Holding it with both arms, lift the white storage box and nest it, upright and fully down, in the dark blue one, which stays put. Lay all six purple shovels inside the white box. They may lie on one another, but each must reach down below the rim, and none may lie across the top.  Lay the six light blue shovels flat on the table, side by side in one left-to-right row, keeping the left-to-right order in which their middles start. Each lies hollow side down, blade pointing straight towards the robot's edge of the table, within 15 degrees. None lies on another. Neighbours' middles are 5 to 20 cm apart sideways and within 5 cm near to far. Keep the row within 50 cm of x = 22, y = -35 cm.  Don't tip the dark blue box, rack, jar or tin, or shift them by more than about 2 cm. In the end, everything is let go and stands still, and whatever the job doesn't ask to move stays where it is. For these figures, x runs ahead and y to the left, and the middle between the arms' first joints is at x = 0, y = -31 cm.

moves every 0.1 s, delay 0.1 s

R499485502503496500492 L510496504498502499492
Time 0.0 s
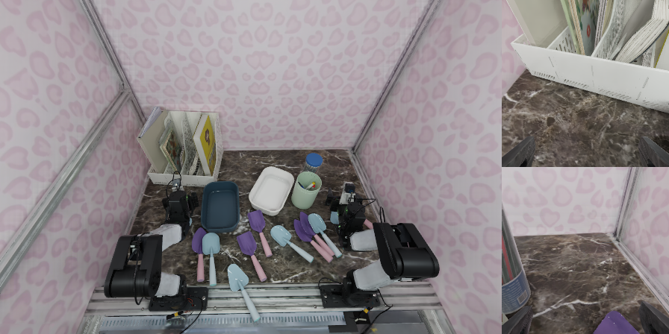C550 R599695378519517597598492483089 L422702375469544584595508531089

R499470504505491501492 L520492509496504499492
R497456507508487501495 L527487513495505498500
R488447508509484500492 L531484514494506498492
R475451507506481498492 L530489511492505499492
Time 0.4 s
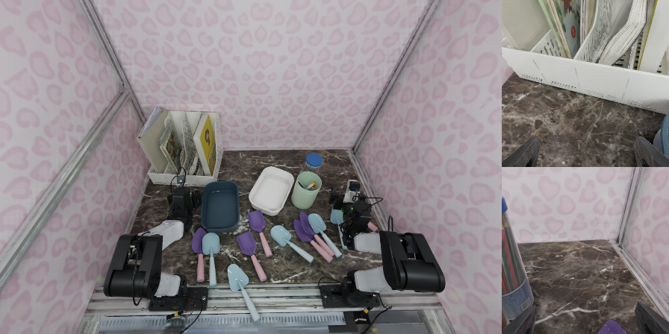C550 R600685379512511599599495489078 L429699379476548584597507524078

R469460503502481497495 L529494507491504500500
R463471501498482494491 L529498506490504501492
R456480500495482493492 L529502505489504502492
R450487499492483491495 L529503505489505503500
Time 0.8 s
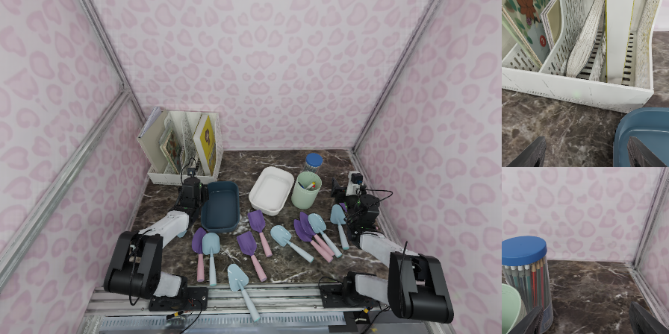C550 R590674380495508600599491506067 L440696383482555582598508516067

R451492496491484490492 L530502506489505502492
R453495494491486489492 L530502506490505502492
R457498493492488489495 L529502506491505502495
R458501491492489488491 L530503506491505501492
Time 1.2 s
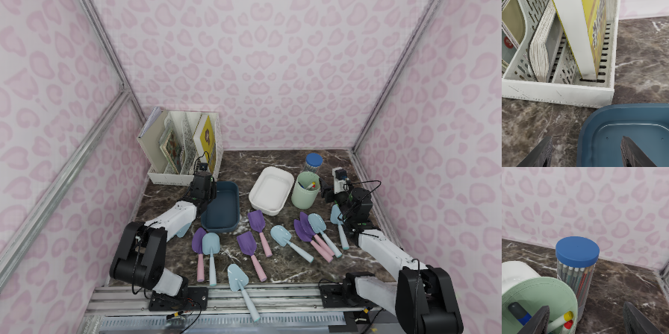C550 R573673378477518596595484525060 L451696386489562578599511506059

R460501490492489488492 L531503506491506501492
R465498490493491488495 L529501507492506500500
R466497490494491488491 L532501507492507499492
R465499488494490488492 L534502507492508498492
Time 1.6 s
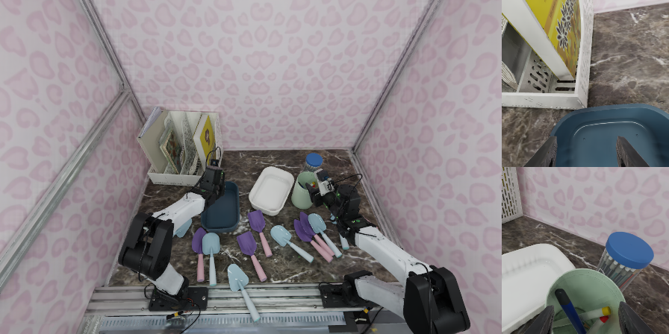C550 R560675375467530590589477540048 L460696389493567574599511498048

R468501488494491489500 L533502506492507497500
R468504488493490489492 L535503506492508496493
R467508488492490489492 L536503506492509495493
R470508489493491490500 L534502506493508495500
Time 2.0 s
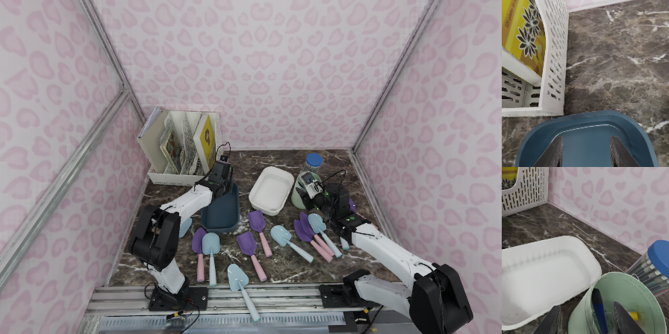C550 R548678370460541582580472553037 L471696392502572570599508490038

R469510488492490490500 L536502506493509495500
R468511487491489490500 L538502506492510494500
R472508490492490491500 L534502506493509495500
R471512489490490492500 L536502506493510494500
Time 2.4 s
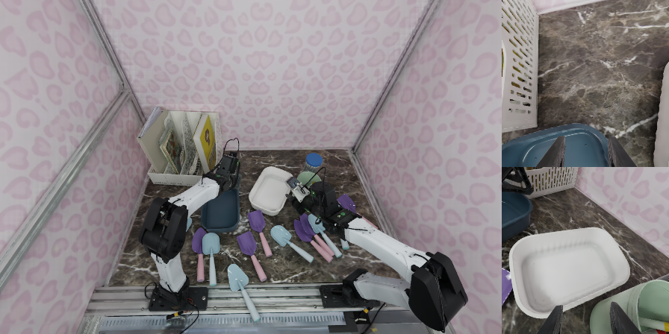C550 R537683366454553572570471566037 L481696396512575565598502480037

R471516488488489492500 L539503505493511494500
R474514490490490494500 L535503505494510494500
R473518489488489494500 L537504505494511494500
R472521488486488494500 L539505505494512494500
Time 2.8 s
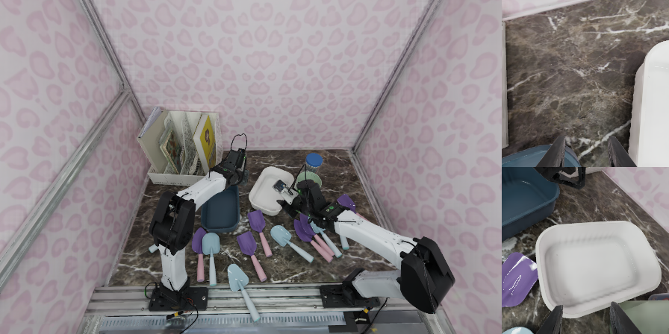C550 R529689363453564560561475575037 L491697399521577560596495472037

R475515490489489495500 L534504505495511495500
R477517489489488495500 L534506504495511495500
R481517488490487495500 L531507503495511495500
R480517489491487496500 L531507505496511495500
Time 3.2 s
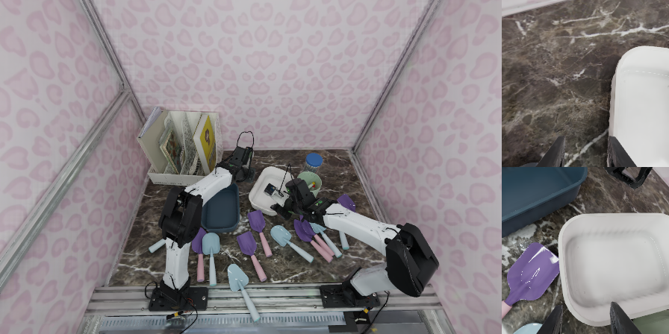C550 R523697361453574547552481583037 L500698402531577555593489464037

R484512490493489497500 L524506501496509497500
R486508494496492499500 L518509501497507498500
R486504500499495500500 L514510502498505499500
R486503503500496501500 L512511504499503499500
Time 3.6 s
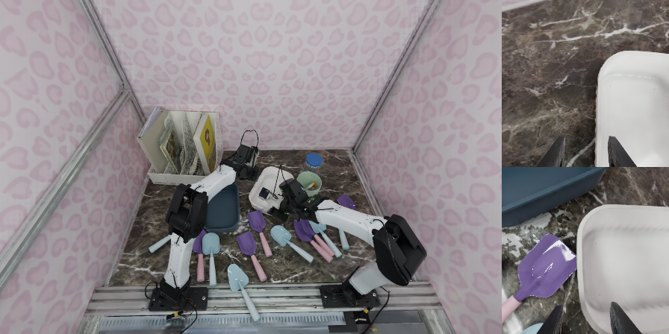C550 R520703359453579539546485588037 L505700404536578551590485459037

R486502504501497502500 L511511505
R486499506502497503500 L511508505
R486497507503497503500 L512505507
R486497507502497503500 L513503507502502499500
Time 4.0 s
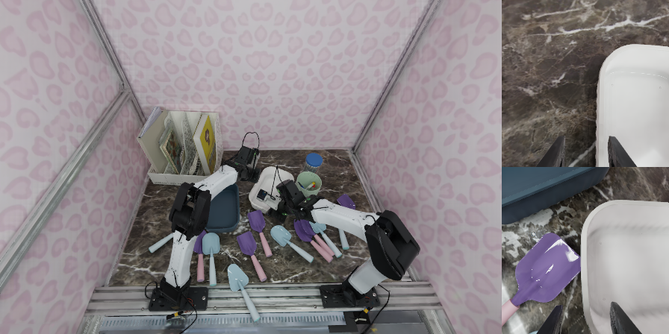C550 R519706359453580537545485588037 L506704404535579549590485459037

R486497506502498503500 L513503508502502499500
R487495505502498503500 L511502506
R488493504503498503500 L509501505
R490492504502498503500 L507499504
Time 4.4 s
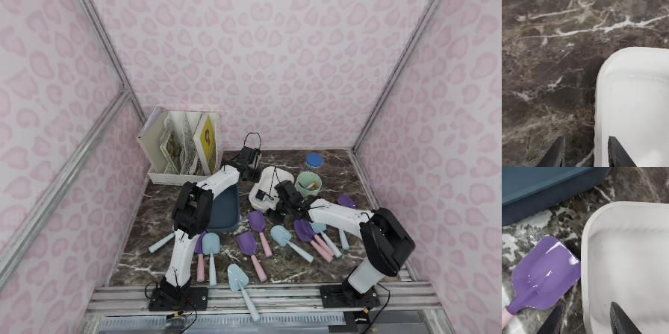C550 R517707360453580537545485588037 L507706405536579549590485459037

R491492504502498503500 L507498504
R492493503502498502500 L507498504
R492493503502498502500 L507498504
R493493502502498502500 L506499503
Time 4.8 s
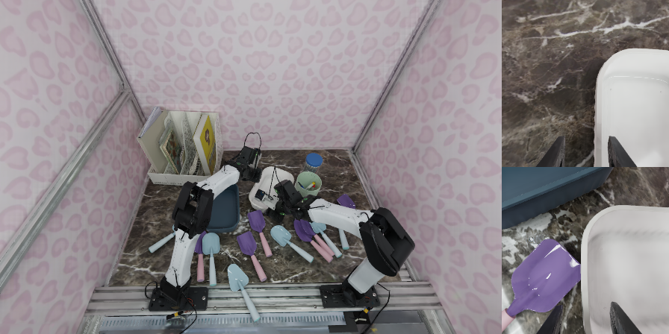C550 R517707361452579538545485588037 L508705406536579550590485459037

R495495501 L504500501
R497498500 L502500500
hold
hold
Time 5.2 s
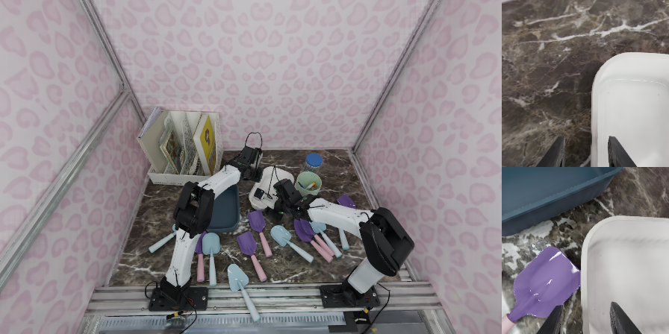C550 R515705361451578538544484589037 L509705406537578550589485458037

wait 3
R494510503 L508507504
R489519507500498500500 L515515507501500499500
R487522509 L515519509
R489517509 L511519507
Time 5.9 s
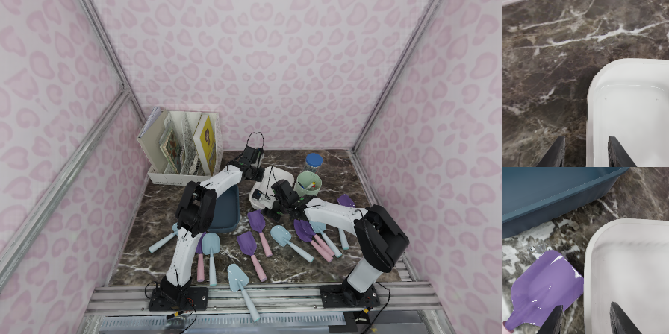C550 R513711362451579536542485590037 L513708408538578550588485456037

R492506507 L505511507
R493500506502500502500 L502503508
R496498504502500502464 L500498506501498499463
R498500502501501501464 L499498504500498499463
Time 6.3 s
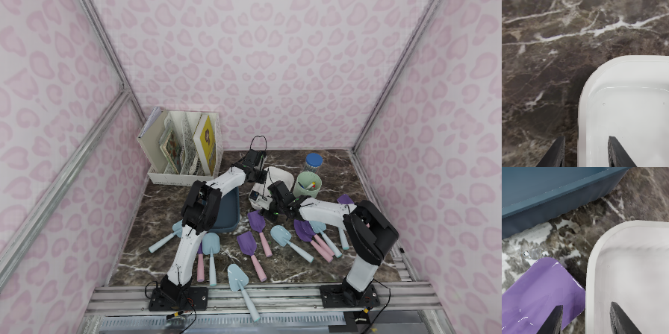C550 R511713364450578537542484590016 L514712410539578550588485455015

R499500501500501501485 L498500502500498499486
R499501500500500500494 L499500501500498499494
R499500500500500500494 L499500501500498499494
R499501500500500500494 L498500501499498499494
R500500500 L498499501
R500499500 L498499500
R498497500 L496497501
R496495500 L494495501
R494489501 L492489502
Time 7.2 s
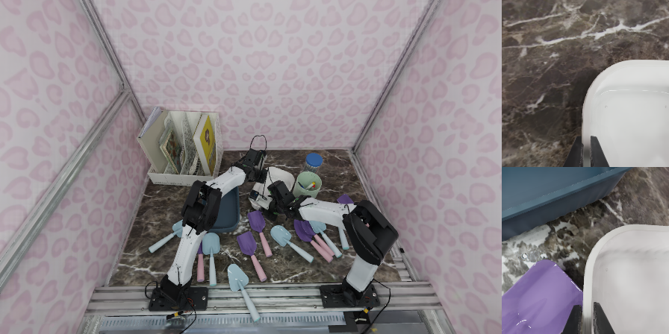C550 R511713364450578537542485589008 L514712410538578550588485456007

R492483501 L491483501
R493468501 L492467500
R494454501 L493452500
R492441499503499502494 L490437498
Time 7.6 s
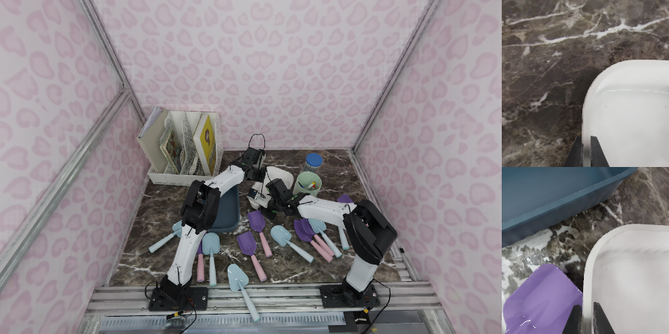C550 R509709365451580535543486589008 L512709411538579548589483457007

R490431494503499502494 L488427494
R485439483503496502494 L478435484502496500494
R481450475503492502494 L469446476502493500494
R479463469502489502494 L463460470501490500494
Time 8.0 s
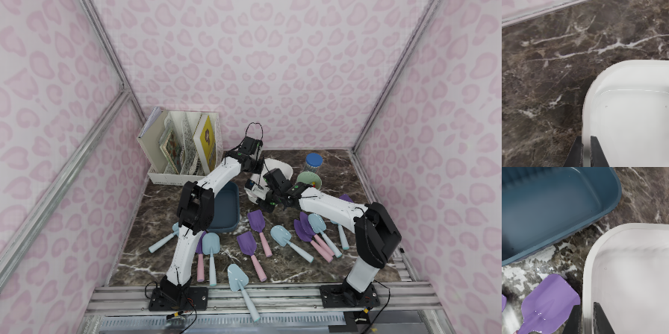C550 R505694363451579536541485590008 L507693409536578551590485459007

R480475468501488502494 L462474469500489499494
R481483469501487501494 L462482470501488498494
R483488471502488501494 L465485472501488498494
R482488474503487501494 L464484473502488498494
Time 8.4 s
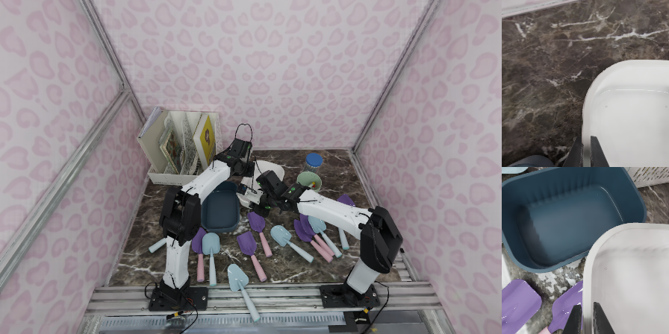C550 R498691354446579529532488594008 L495692399530580552594485469007

R482487476504487501494 L463482475504488498494
R482487477504487501494 L464482476504488498494
R480488479504487501494 L462483477504488498494
R478490481504487501494 L461485479504488498494
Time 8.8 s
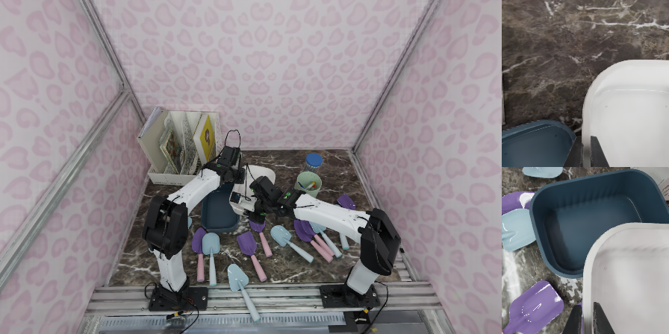C550 R492690346444579523522487597008 L485691391524580555597485479007

R478492482503488501494 L462488480503489498494
R475493484503488502494 L460490481503489499494
R474494485503487502494 L459491481503489499494
R475495486502488502494 L460492483503489499494
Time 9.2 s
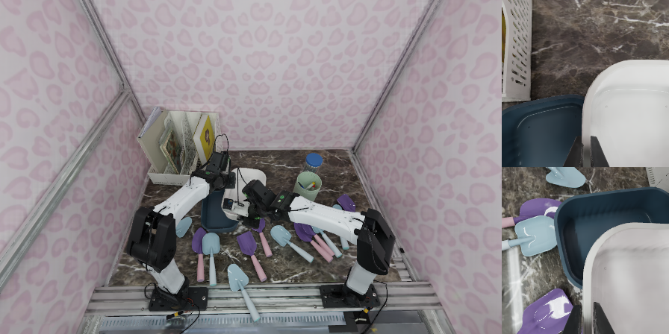C550 R486690341442579518512486598008 L473690385519579558598485489007

R473495489502488502494 L458492484503489499494
R473495491502488501494 L459493487503490498494
R473496492502489501494 L460494488502490498494
R481495494502491501494 L473493491502493499494
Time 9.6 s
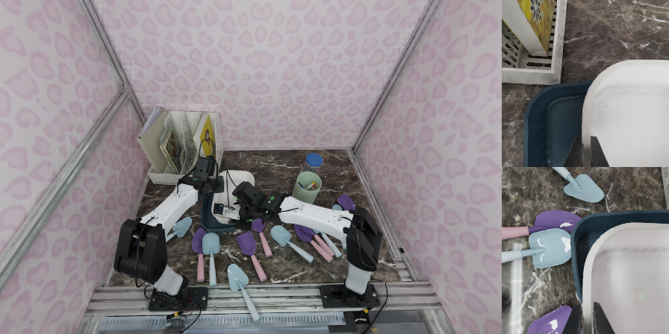C550 R477691338440579512502486599008 L460691381512579560599486499007

R485496495502493501494 L479493493502495499494
R486497495501493501494 L480495494502495498494
R484497495501493501494 L478496493502495498494
R485497495501494501494 L480495494502496498494
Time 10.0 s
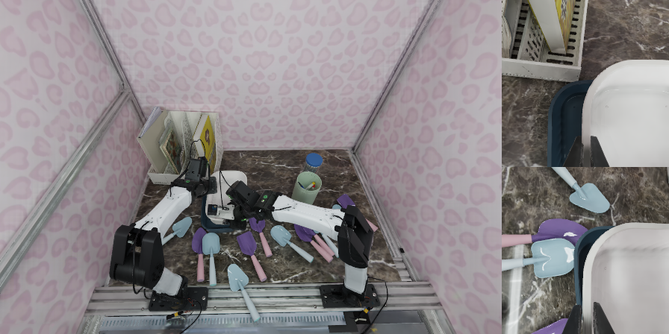C550 R472691338439579510497486599008 L454691380509579560599486504007

R488496496502495501494 L485494495502497498494
R491496496502495501494 L488493495503497498494
R491496496501495501494 L488493495502497498494
R491496496501495501494 L488494495502497498494
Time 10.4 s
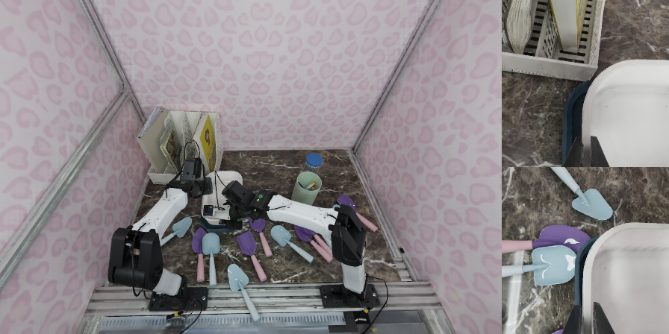C550 R470692338439579508495486599008 L450691379508579561599486506007

R491496496501495501494 L488494495502497498494
R492496495501495501494 L490494495502497498494
R494495495501496501494 L493493495502498498494
R496495495501496501494 L495493495502498498494
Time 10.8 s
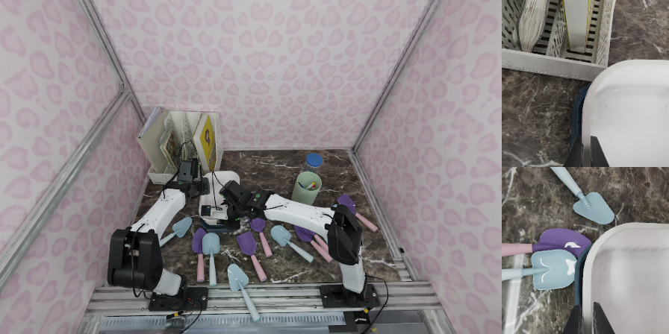C550 R468692338439579507494486599008 L447692379507579561599486507007

R497495495501497501494 L497493495502498498494
R497495495501497501494 L497493495502499498494
R497495495501497501494 L497493495502499498494
R497495495501497501494 L497493495502498498494
R498495496501497501494 L498493496502499498494
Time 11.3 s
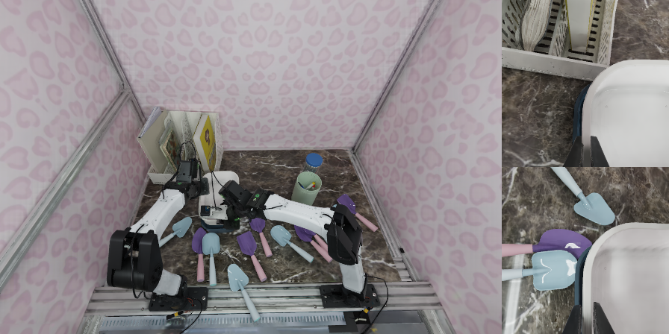C550 R467692338439579507492485599008 L447691378506579561599486508007

R499497498 L500495499
R500497499 L502497500
R500498498 L503498501
R500498498 L503498501
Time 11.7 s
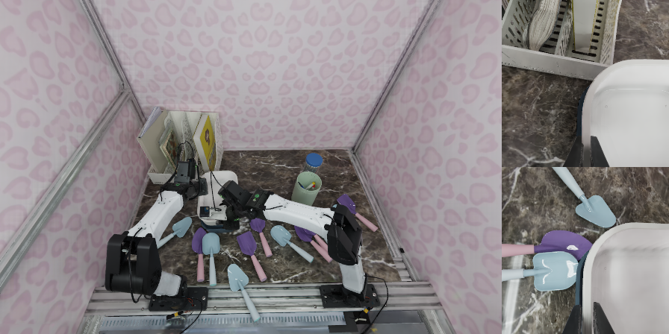C550 R467691338438578507491484598008 L446690378506578562599485509007

R500498499 L503498501
R500498499 L503498501
R500498499 L503498501
R500498499 L502498501
R500498499 L502498501
R500499499 L503498501
R500498499 L502498501
L502498501
R500499498 L502498501
L502498501
R500499499 L501499501
hold
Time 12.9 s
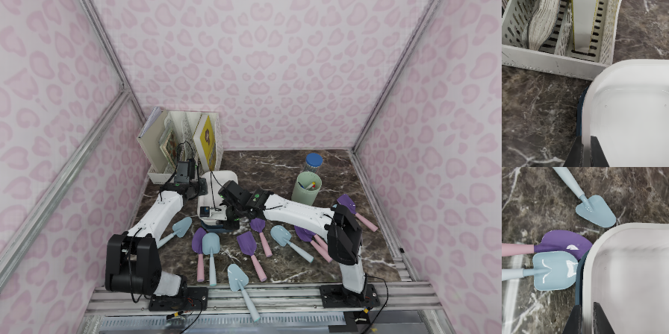C550 R467691338438578507491484598008 L446690378507578562598484509007

R500499498
R500499499
R499508500499501500494 L501509503500501500494
R497518502499503499494 L502520505499503499494
R497529502499503499494 L502530505499503500494
R497534502 L502536505499503500494
R496536503 L501536505
R495527503 L499527505499501503494
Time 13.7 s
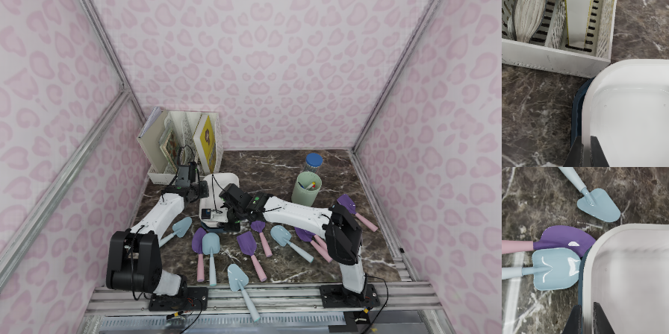C550 R468697337439579506492486599008 L448697378511578561598481506007

R494524504 L497523505499501504494
R494525503 L495523504499500504494
R494526503 L495525504499500504494
R494525502 L495524503499500504494
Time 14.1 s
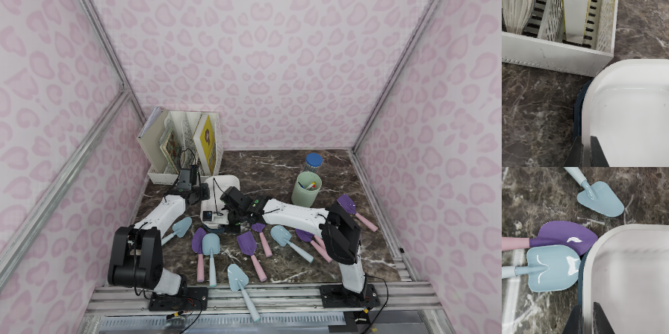C550 R468701338439579507493486599008 L448701378512578562598480506007

R494523502 L496522503499500504494
R494522502 L495521503499500504494
R494522502 L495521503499500504494
R494522503 L495521503499500504494
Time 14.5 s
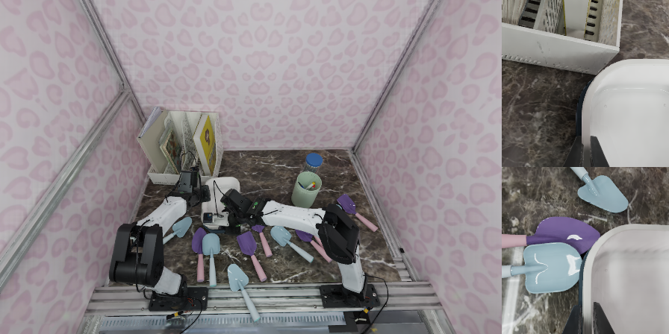C550 R468704338439579507493486599008 L448704378512578562598480506007

R494519502 L496517503499500504494
R494516502 L496514503499500504494
R494514502 L495512503499500505494
R494513502 L495512502499500504494
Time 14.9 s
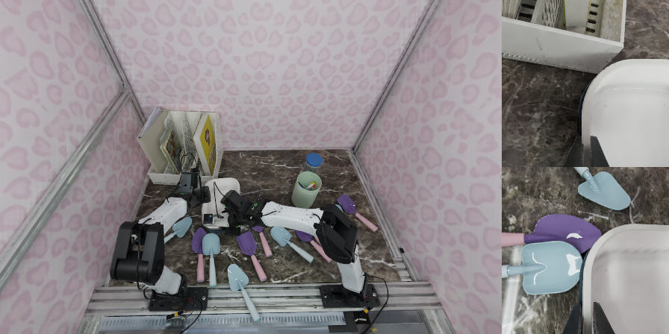C550 R468706338439579507493486599008 L448705379512578562598480506007

R494513502 L495512502499500504494
R496512501 L495511501499499504494
R497508500 L496507500499499504494
R498507499 L497507499498499504494
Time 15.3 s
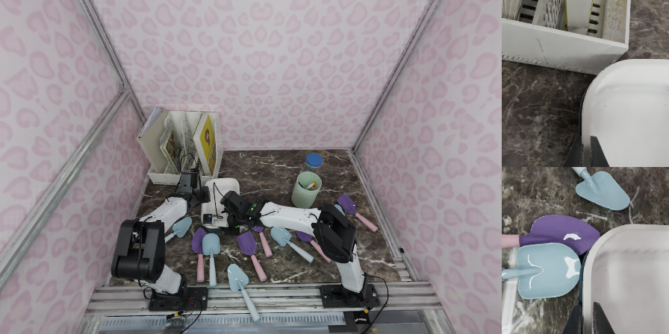C550 R467707338438578507493485599008 L447707379512578562598481505007

R499507499 L497508499498499503494
R499507499 L497507498498499503494
R499507498 L497507498498499503494
R500507498 L497507498498499503494
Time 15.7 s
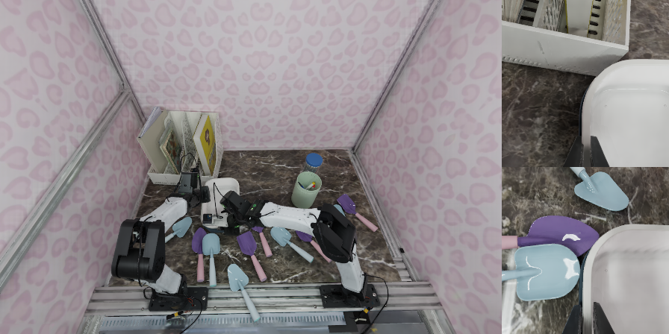C550 R467707339438578508494485599008 L447707380511577563598481505007

R499509498499500500494 L497509497498499503494
R498512497499499502494 L497511498498500503494
R498513497 L498512497
R499513496 L498513496498500502494
R501513495 L498514495497499501494
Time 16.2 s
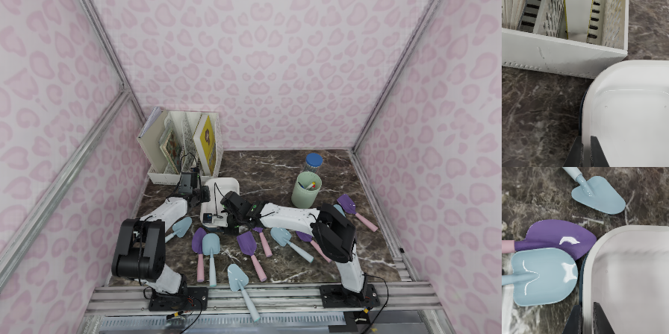C550 R466707339436576509496485599008 L447706381511576564598483504007

R502513495 L498514494496499501494
R502513495498498498494 L498514493495499501494
R503513495498498498494 L498514493495499501494
R503513495498497498494 L498514493495499501494
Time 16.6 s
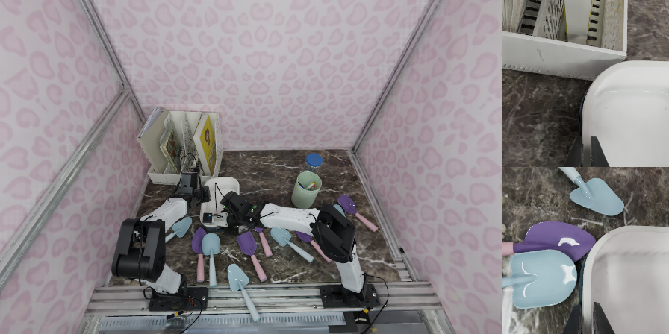C550 R465707339435576509496485599008 L447706381511575565598483504007

R503513494498497498494 L498513493495499501494
R503513494499497498494 L498514493495499501494
R503513494499497498494 L498514493495499501494
R503513494499497498494 L498513493495499501494
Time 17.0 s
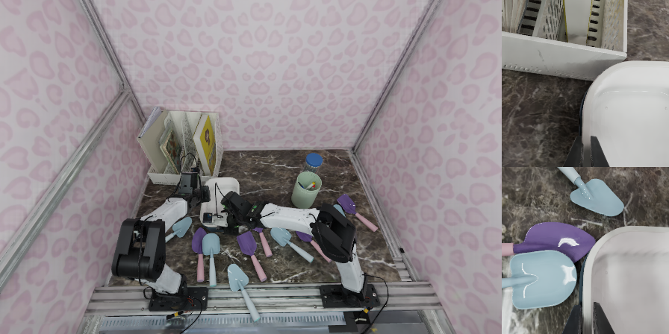C550 R465707340435575509496485599008 L447706381511575565598483503007

R503513494499497497494 L498514492495498501494
R504513494499497497494 L498514492495498501494
R502507497499499498530 L499507496497499500530
R500500499500500500530 L500500500500500500530
